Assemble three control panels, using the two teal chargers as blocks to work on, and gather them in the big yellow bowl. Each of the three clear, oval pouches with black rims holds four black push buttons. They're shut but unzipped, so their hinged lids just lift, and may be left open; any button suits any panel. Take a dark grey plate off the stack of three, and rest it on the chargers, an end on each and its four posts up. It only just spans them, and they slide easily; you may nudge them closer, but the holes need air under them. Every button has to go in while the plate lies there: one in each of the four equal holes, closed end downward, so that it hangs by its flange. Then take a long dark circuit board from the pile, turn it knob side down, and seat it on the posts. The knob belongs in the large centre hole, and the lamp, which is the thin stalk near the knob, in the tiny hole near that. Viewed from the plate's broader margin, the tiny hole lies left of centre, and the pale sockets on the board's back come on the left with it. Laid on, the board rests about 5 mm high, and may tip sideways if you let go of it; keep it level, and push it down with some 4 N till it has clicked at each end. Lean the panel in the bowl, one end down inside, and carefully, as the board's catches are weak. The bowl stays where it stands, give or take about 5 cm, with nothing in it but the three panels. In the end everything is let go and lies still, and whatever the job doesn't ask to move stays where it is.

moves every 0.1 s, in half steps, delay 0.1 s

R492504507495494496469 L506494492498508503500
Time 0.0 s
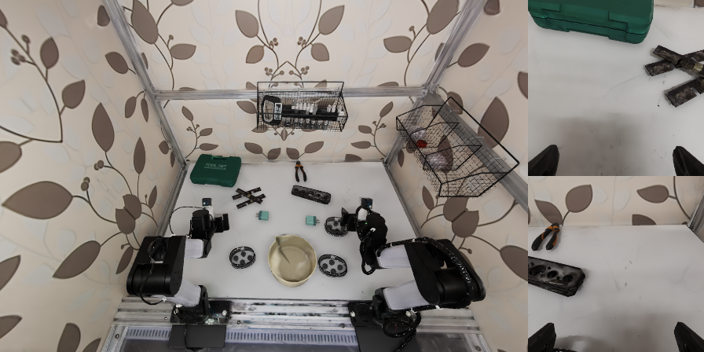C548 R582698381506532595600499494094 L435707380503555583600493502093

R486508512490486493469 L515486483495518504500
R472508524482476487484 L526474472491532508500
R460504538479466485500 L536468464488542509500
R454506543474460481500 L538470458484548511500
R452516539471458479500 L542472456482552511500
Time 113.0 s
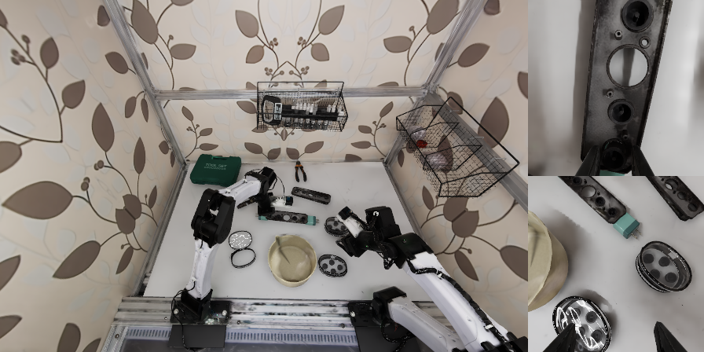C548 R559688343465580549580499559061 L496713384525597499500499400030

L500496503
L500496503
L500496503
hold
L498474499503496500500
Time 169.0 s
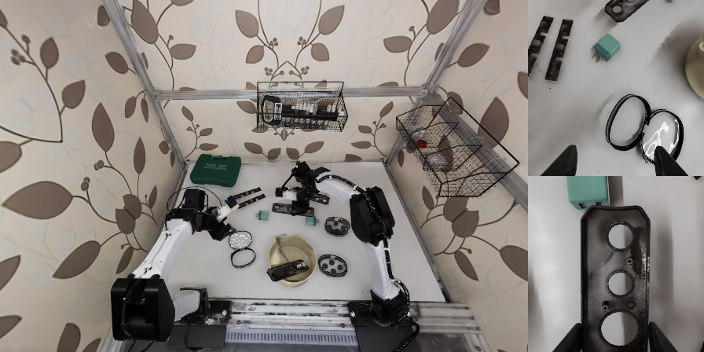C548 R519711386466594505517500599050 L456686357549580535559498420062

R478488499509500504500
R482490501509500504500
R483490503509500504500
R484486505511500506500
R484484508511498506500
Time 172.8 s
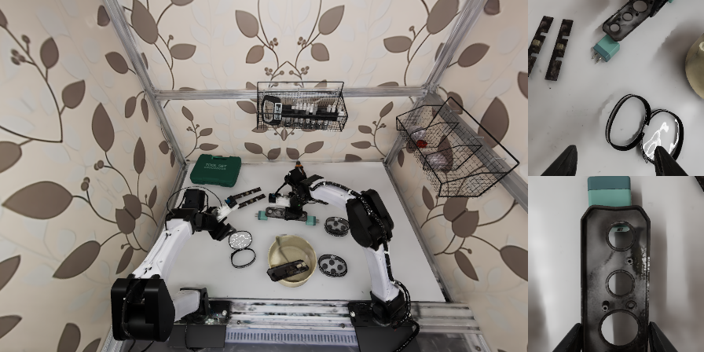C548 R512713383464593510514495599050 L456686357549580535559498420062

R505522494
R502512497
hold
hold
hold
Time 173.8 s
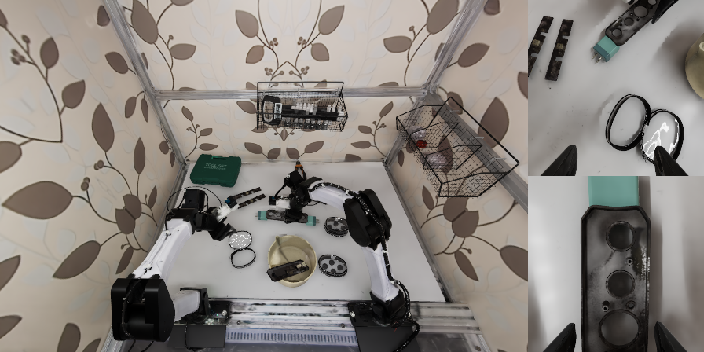C548 R512717382466594508514496599061 L456686357549580535559498420062

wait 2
R501470498503500502500
R502440497508500506500
R515394483510502507500
R527350470511502508500
R538354456512502511500
R548386441511502513500
R555430426506502509500
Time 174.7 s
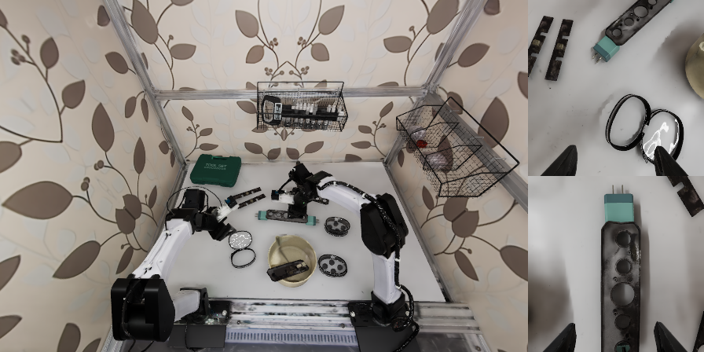C548 R515699378462591514514491599061 L456686357549580535559498420062

R540462445501502508500
R537470453503502510500
R538470451505502514500
R547470436507502515500
R534464453509502514500
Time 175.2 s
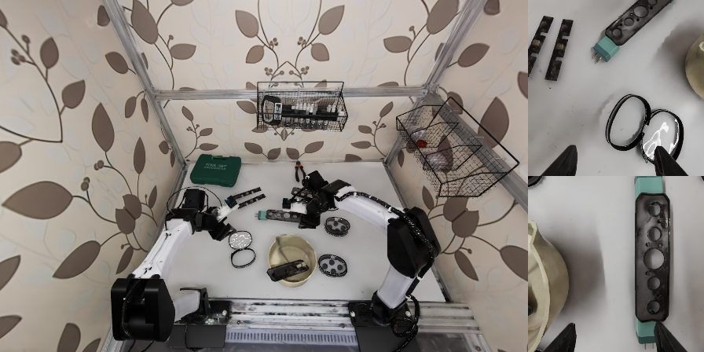C548 R527697362462592513516492598061 L456686357549580535559498420062

R529462457511500516500
R532468454510500517500
R543476438507500515500
R534472451507500515500
R531472451509498514500
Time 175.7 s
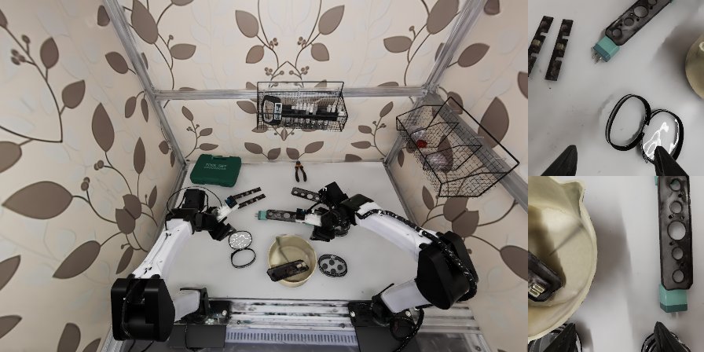C548 R534695352458589517519491598061 L456686357549580535559498420062

R536478442508498513500
R545484429506498512500
R533482445506496512500
R531498448503496512500
R532518447502496511500
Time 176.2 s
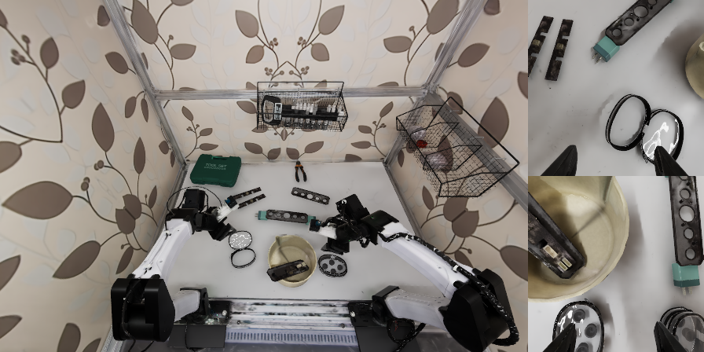C548 R542693341454586521521487597061 L456686357549580535559498420062

R537530440503496510500
R526518455504496511500
R514516471506496509500
R506518482503496510500
R503520485502496507500
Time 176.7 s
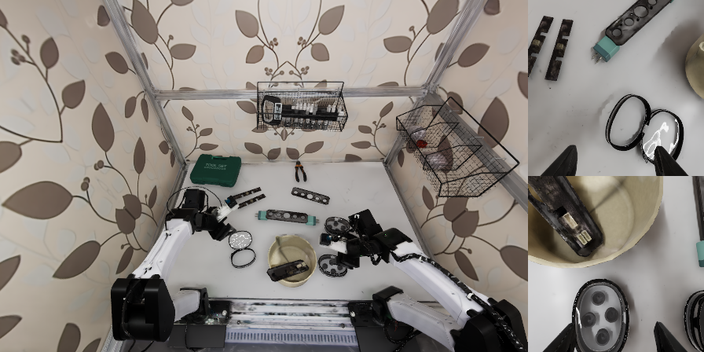C548 R549700332453586520522489597061 L456686357549580535559498420062

R502514491504496508500
R498506496507496510500
R497504498507498510500
R496502499507498508500
R496500499507496508500
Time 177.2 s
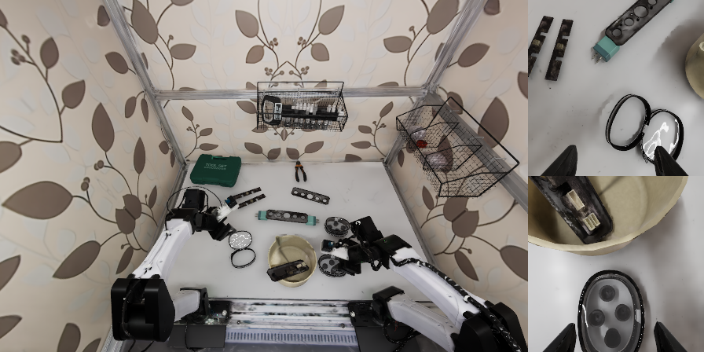C548 R551706329453586519522491597061 L456686357549580535559498420062

R496502499507498508500
R497500498507498508500
R496496502507498508500
R495490504507498508500
R494488505505498506500
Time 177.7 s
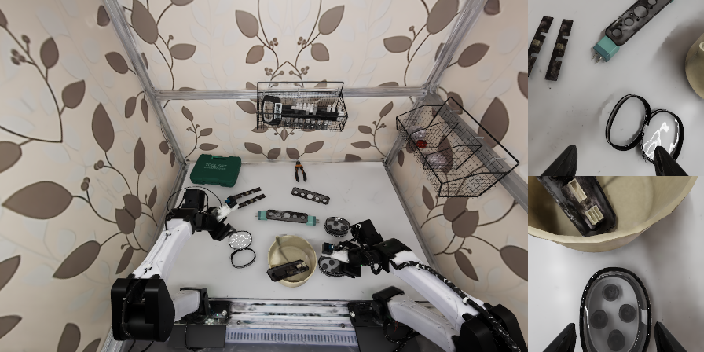C548 R551708328453586519522490597061 L456686357549580535559498420062

R495488504504496508500
R495488504504498508500
R493488502504498508500
R493490500504496505500
R494492501504498505500
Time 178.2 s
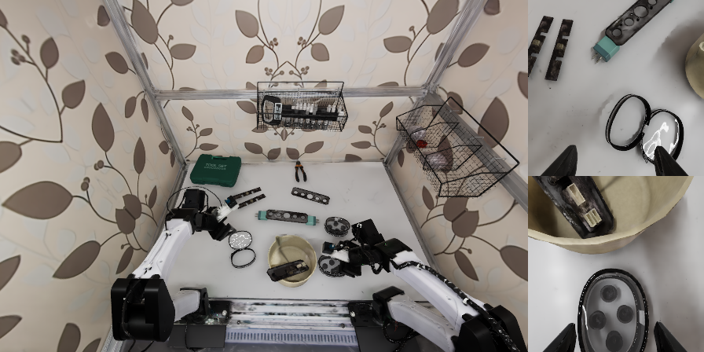C548 R551707328451585520522489597061 L456686357549580535559498420062

R497496500
hold
hold
hold
hold
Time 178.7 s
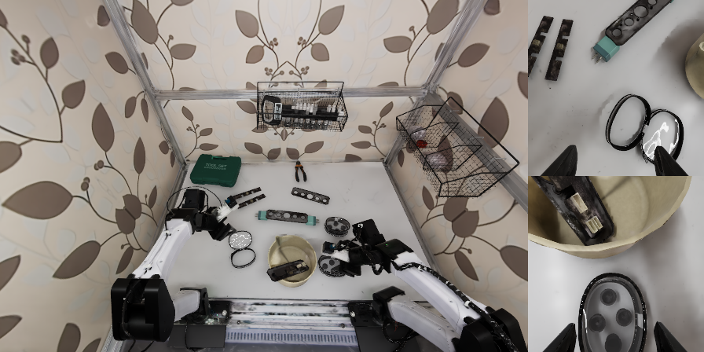C548 R550706328449583521521489597061 L456686357549580535559498420062

R502516501497500498533
R502528504497498498533
R502534504495498496517
R501526506
R499520504497498498500
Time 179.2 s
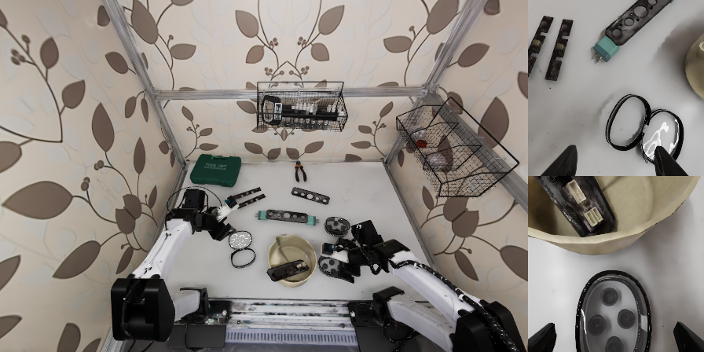C548 R551710328450585518520491597093 L456686357549580535559498420062

R498514506494498498500
R500518503491500496500
R500520500488500496500
R499514504492500497500
R499512504492500497500
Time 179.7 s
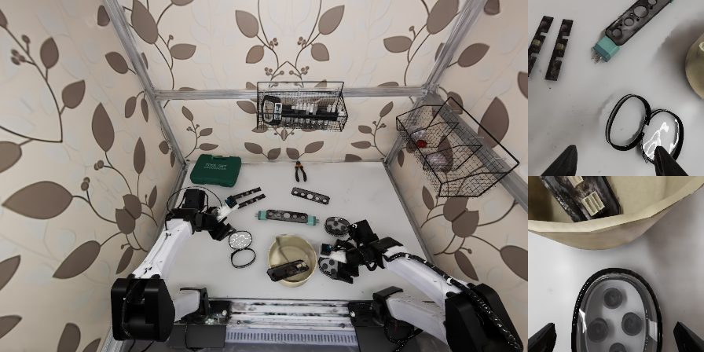C548 R551714328452587513520496598093 L456686357549580535559498420062

R499506504
R498500506
R498496506
R498496506
R499496504
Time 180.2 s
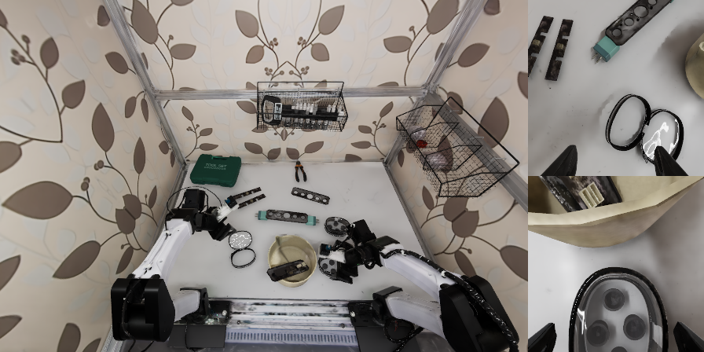C548 R551716328452587511520499598093 L456686357549580535559498420062

R499496504
R499496504
R499496504
hold
hold
hold
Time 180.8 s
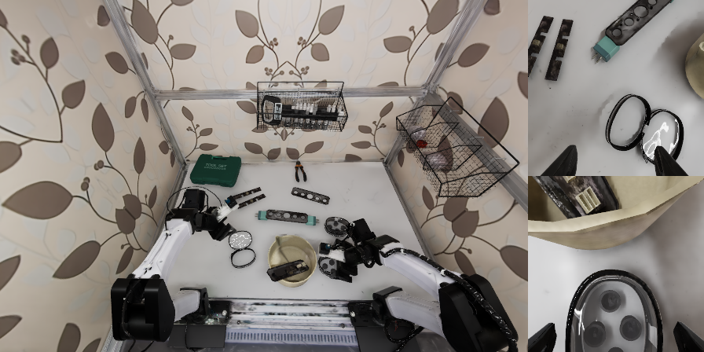C548 R551715329452587511520498598093 L456686357549580535559498420062

hold
R500500500500500500495
R500500500500500500495
R500500500500500500494
R500500500500500500494
R500500500500500500494
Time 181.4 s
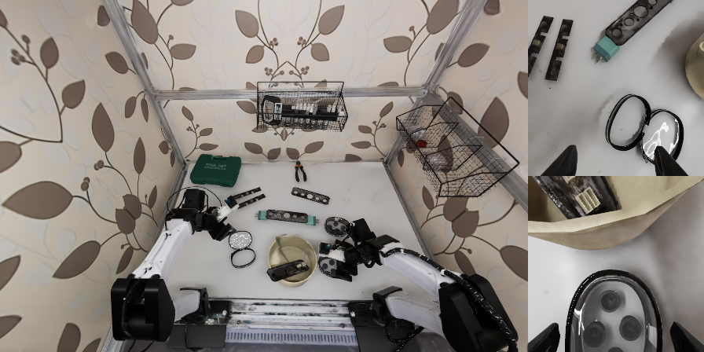C548 R551715329452587511520498598086 L456686357549580535559498420062

R500500500500500500494
R500500500500500500494
R500500500500500500494
R500500500500500500494
R500500500500500500494
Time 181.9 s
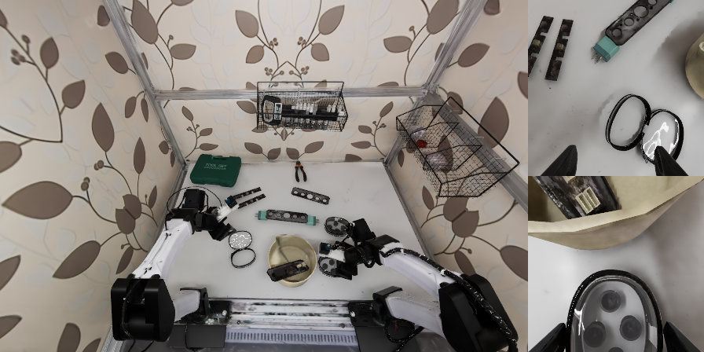C548 R551715329452587511520498598075 L456686357549580535559498420062

R500500500500500500494
R500500500500500500494
R500500500500500500495
R500500500500500500495
R500498500490500503507
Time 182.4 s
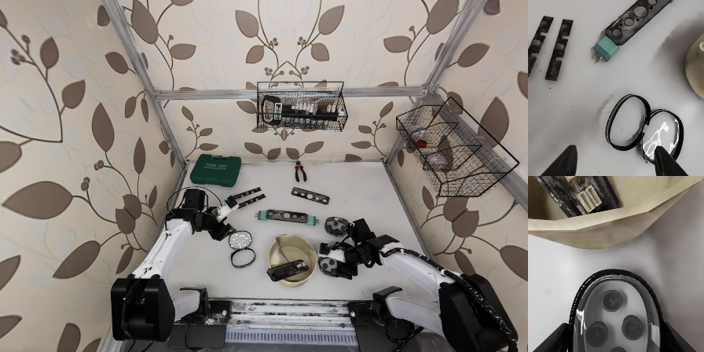C548 R551716328452587511520499598072 L456686357549580535559498420062

R501496498480500503500
R500492500471498506500
R501490496464498508500
R500488490460498510500
R498488486459498512500
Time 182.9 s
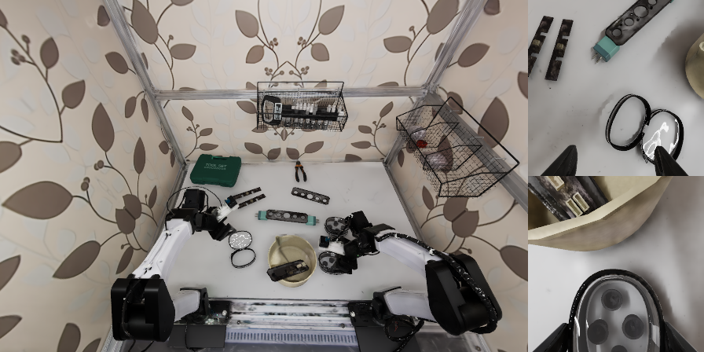C548 R551714331451587499521512597072 L456686357549580535559498420062

R497488483456496512500
R499486482456496512500
R499488484456498512500
R499488484459498512500
R497490480468498509500
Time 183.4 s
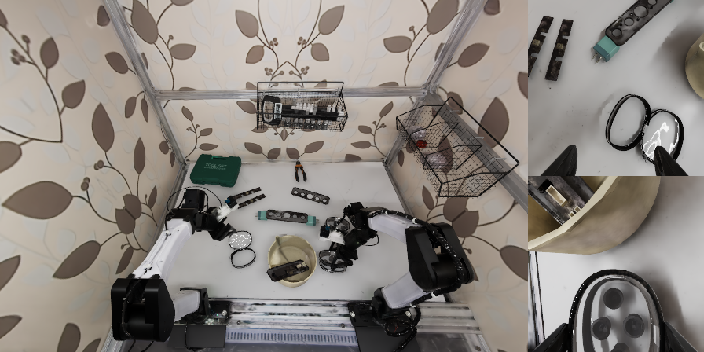C548 R551712333446582479520537591072 L456686357549580535559498420062

R498494476480498507500
R497496473486498505500
R498496476489498504500
R498496476489498504500
R499496477489500504500
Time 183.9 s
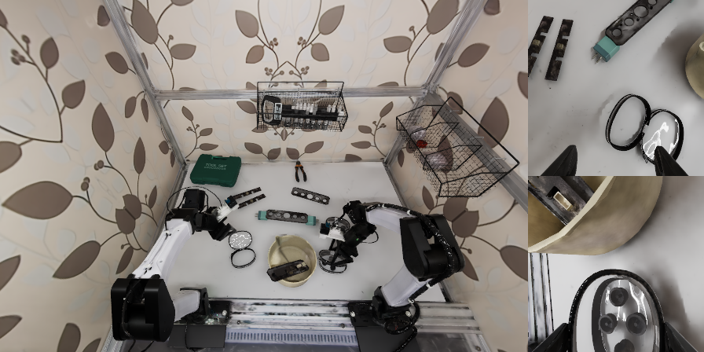C548 R551712333445579473518543588072 L456686357549580535559498420062

R500498480490500503500
R499500484492500501500
R499502487
R499502492
R501502496
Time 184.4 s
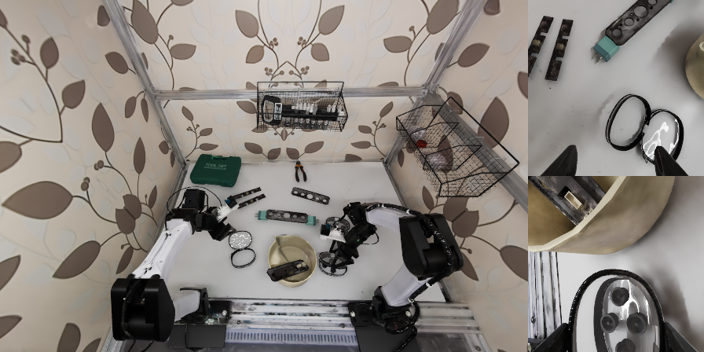C548 R551711330444577469517547586072 L456686357549580535559498420062

hold
hold
R500500500501500498522
R500500500501500498522
R500500500501500498513
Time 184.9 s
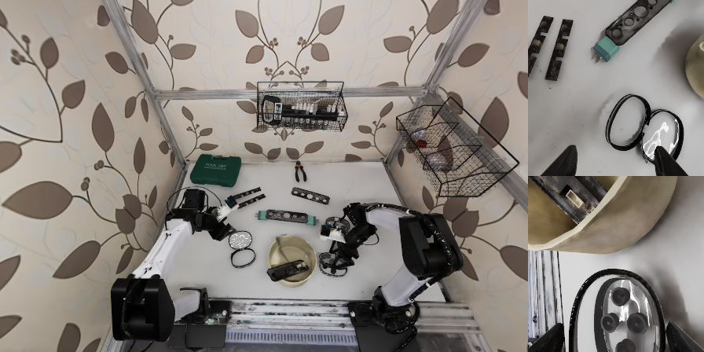C548 R551711330444577469517548586086 L456686357549580535559498420062

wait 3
R501490508511500498500
R502478511521500495500
R505462521535500493500
R507454528546500489500
R509460524549504481500
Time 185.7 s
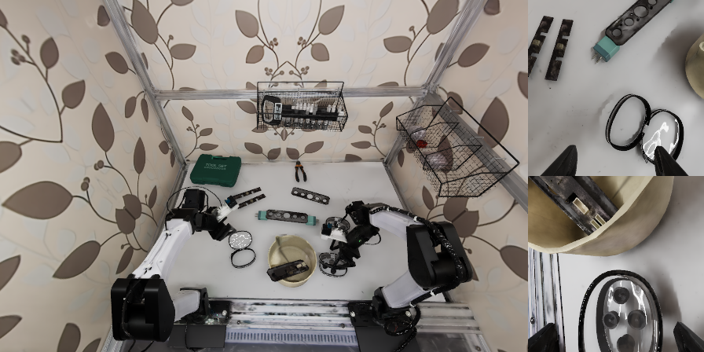C548 R551706332444580480518536592093 L456686357549580535559498420062

R511470518546508474500
R513478512546512472500
R515480516544516470500
R519480519547518470500
R519478524547520470500
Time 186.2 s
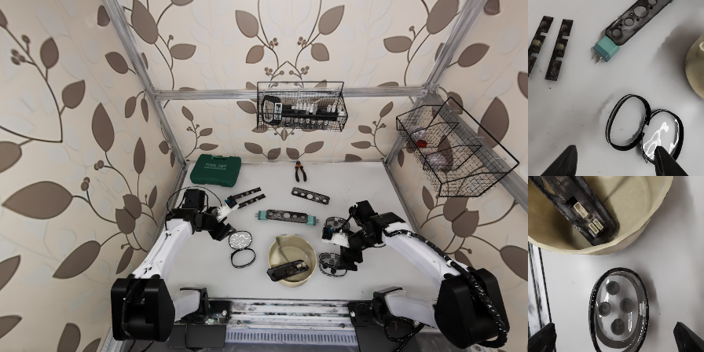C548 R552700331454589502522509597093 L456686357549580535559498420062

R519480524550522470500
R518480526551522471500
R515484523553524472500
R514484525553526475500
R512488524555528476500
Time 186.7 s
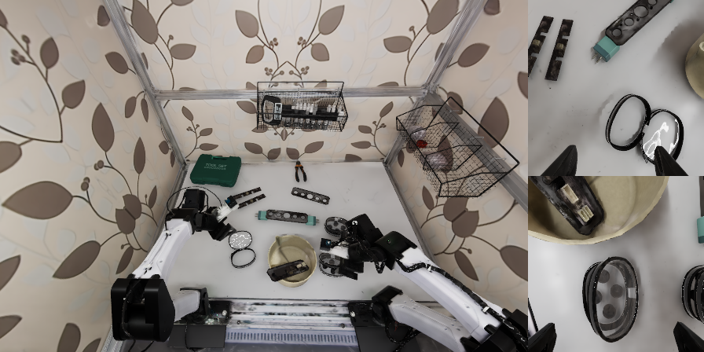C548 R553698327471591530524477594093 L456686357549580535559498420062

R511490523558528478500
R509490522561530481500
R507486520563530485500
R506476532552530494500
R506474532548530498500
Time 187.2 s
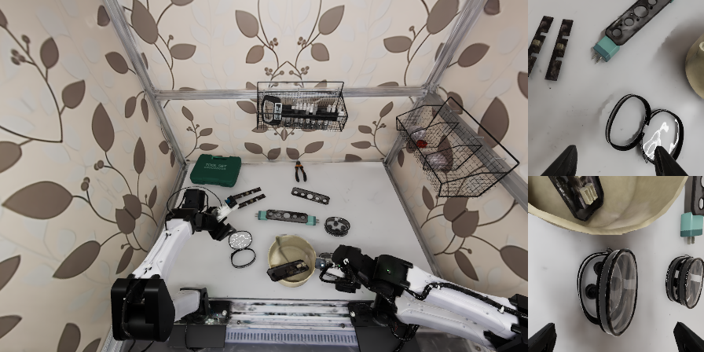C548 R553701323485583553518449584093 L456686357549580535559498420062

R506474529546530499500
R499480514545522496500
R500480517537520500500
R500480520535518503500
R497480518534514505500
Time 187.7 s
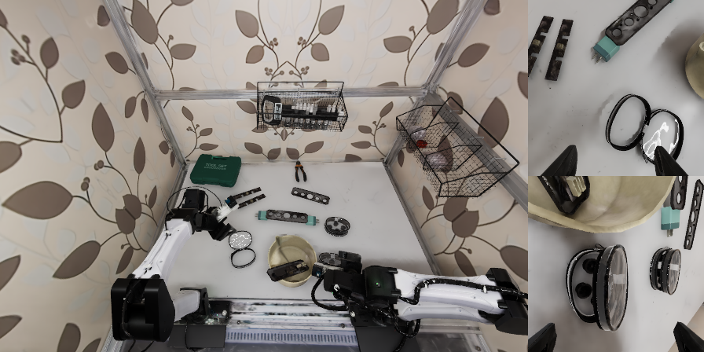C548 R554701323495575566519436575093 L456686357549580535559498420062

R493482510534510501500
R490480510530508503500
R494480515526510505500
R494476518522510511500
R491474518521506513500
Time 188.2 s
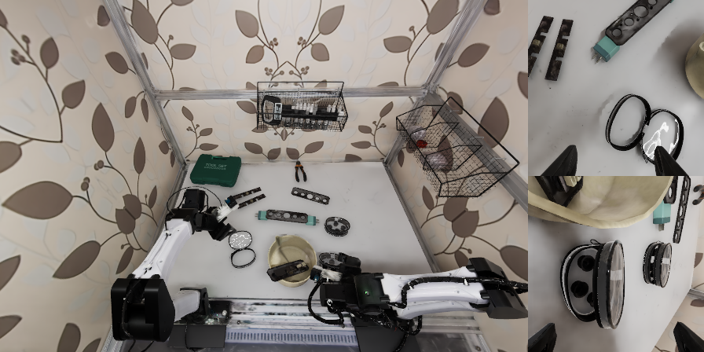C548 R555702323500569573518429568093 L456686357549580535559498420062

R491476516517504510500
R491478516516502509500
R491482513514502508500
R490486510510500507500
R491490506506500505500
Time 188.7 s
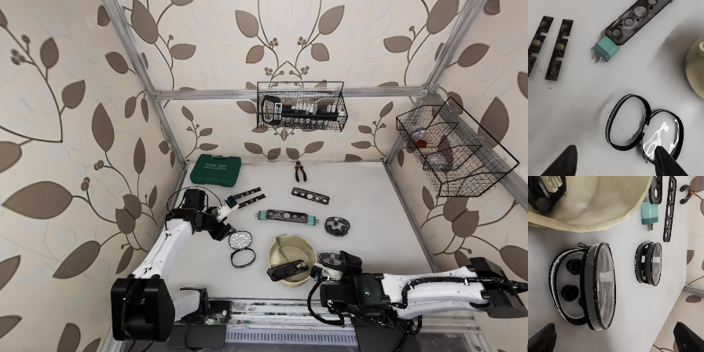C548 R554700324500564577521425563093 L456686357549580535559498420062

R495494504
R497498500
hold
hold
hold
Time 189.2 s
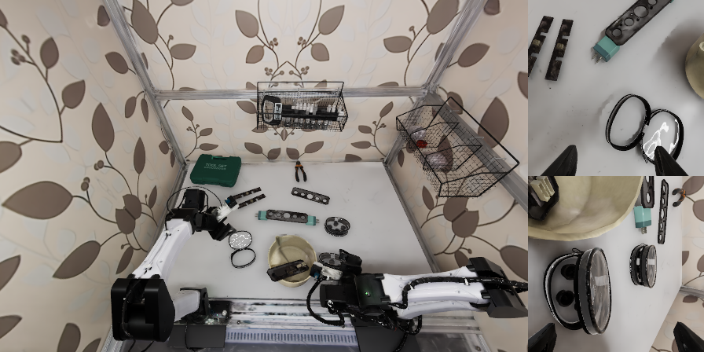C548 R554699325499562578523424561093 L456686357549580535559498420062

R496522505499502502500
R494546511
R500554527
R504550542497500500500
R498532546490496503500
R486520542485492507500
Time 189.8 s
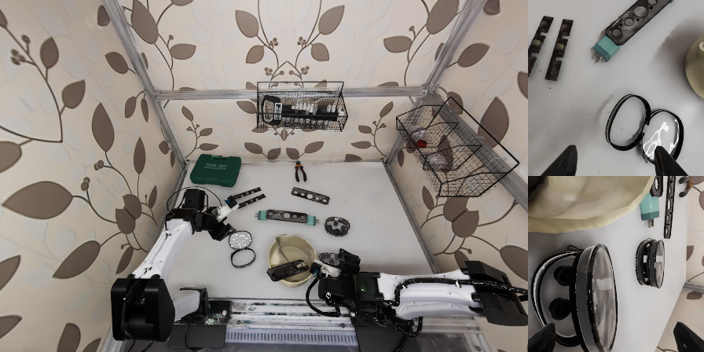C548 R557706330503562578525424560093 L456686357549580535559498420062

R479500532480486507500
R481488526476484505500
R482476524475484504500
R479466529475484507500
R483472530475484507500
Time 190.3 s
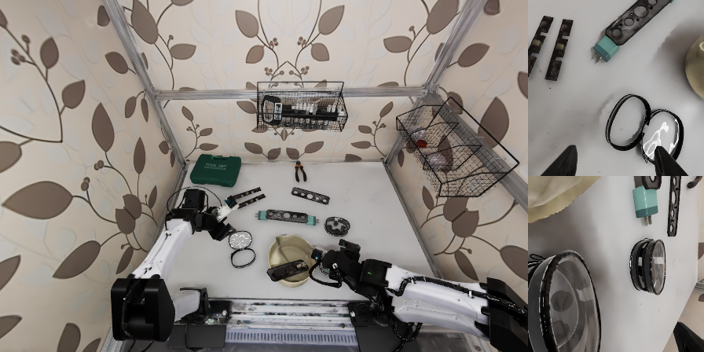C548 R558704338503569572529430566093 L456686357549580535559498420062

R487482528476482505500
R485494514480482503500
R483496513482482504500
R485496514484484505500
R489494519485488507500
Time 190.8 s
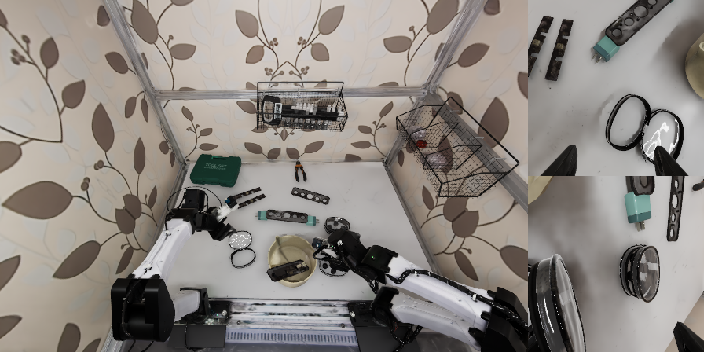C548 R558700343500576565529438573093 L456686357549580535559498420062

R483494513488488506500
R480496510490488507500
R483498513492490507500
R488498516492492507500
R487496518492494507500
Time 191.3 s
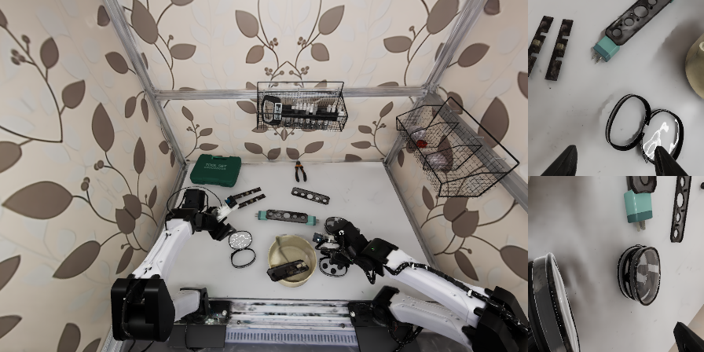C548 R560700346499580560528442577093 L456686357549580535559498420062

R485492521494494508500
R481492516496492509500
R482492511497492510500
R481494506498492509500
R481494506498494509500
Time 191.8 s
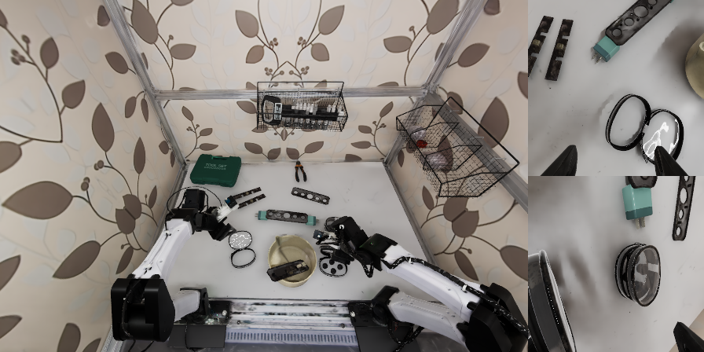C548 R560700348500581559528444578093 L456686357549580535559498420062

R482492507498494509500
R482492507498494509500
R485494507500494507500
R489496504501496506500
R493500502
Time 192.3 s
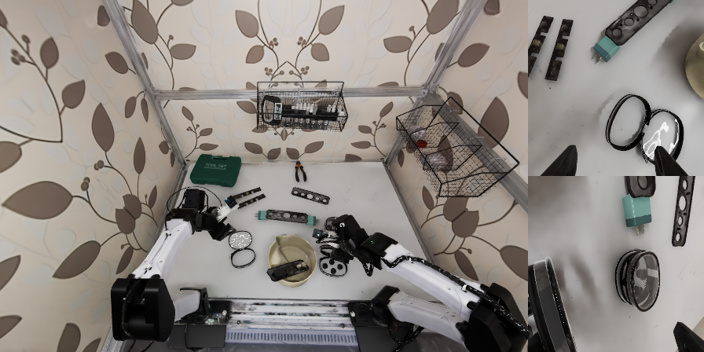C548 R558700348496581558528445579093 L456686357549580535559498420062

hold
hold
hold
hold
R505502506502500497500
R509504512505500496500
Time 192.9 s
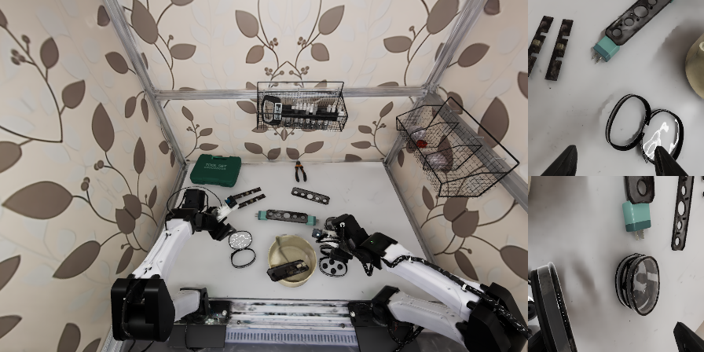C548 R557699349494581558528445579093 L456686357549580535560498420062

R510508517507500498500
R510512517
R510520517
R510524517
R507528518
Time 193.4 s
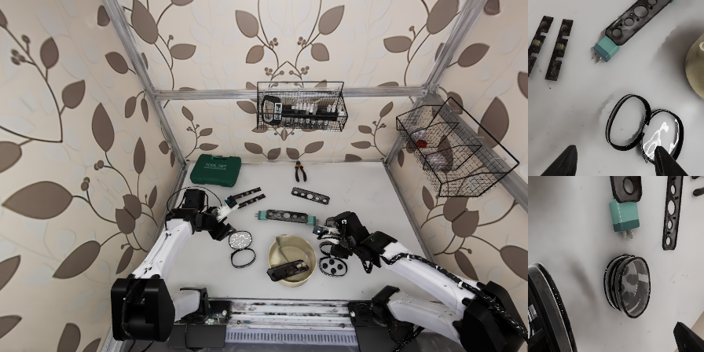C548 R559700353495579561529442576093 L456686357549580535560498420062

R506532519
R506538519
R504540518
R504542515
R502540514
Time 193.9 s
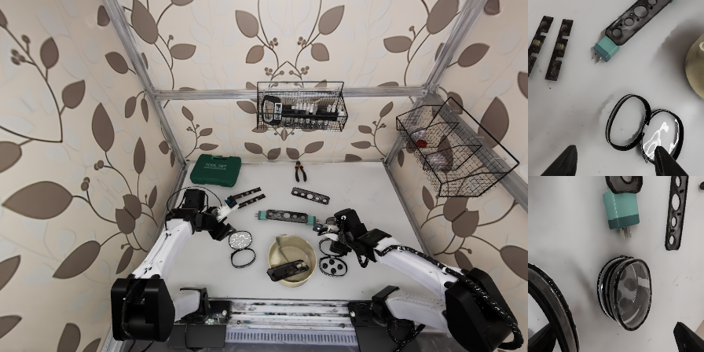C548 R560705358496579561529443577093 L456686357549580535560498420062

R500512500504498501500
R497482488506496502500
R493462470501494506500
R490454453494490508500
R478476442482484511500
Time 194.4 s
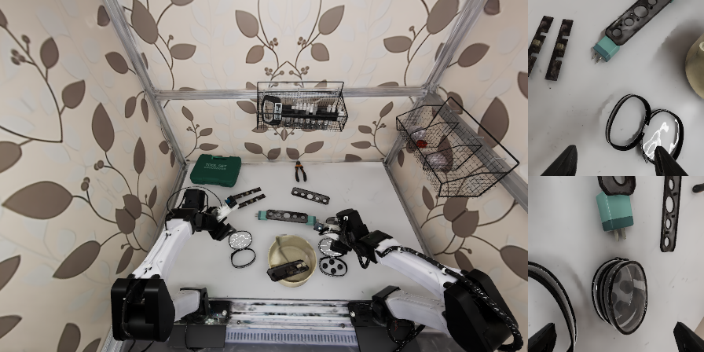C548 R560702358493577563529441575093 L456686357549580535560498420062

R469496437474478515500
R464516431467474518500
R460522426466470519500
R456514428468470523500
R457510431469470525500
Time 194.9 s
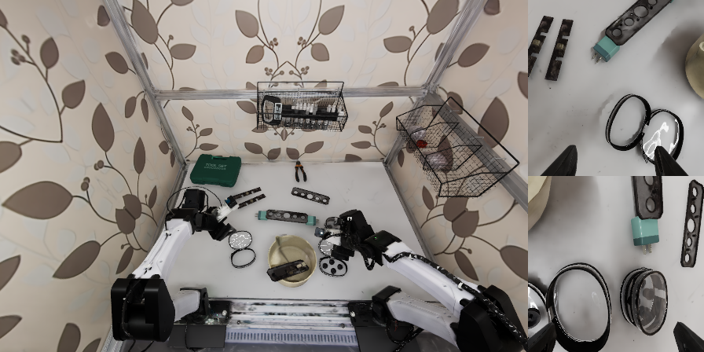C548 R555702349478583551525454585093 L456686357549580535560498420062

R466508445477476518500
R471506449478478516500
R474504454481480516500
R476504455481482516500
R480504460483484513500
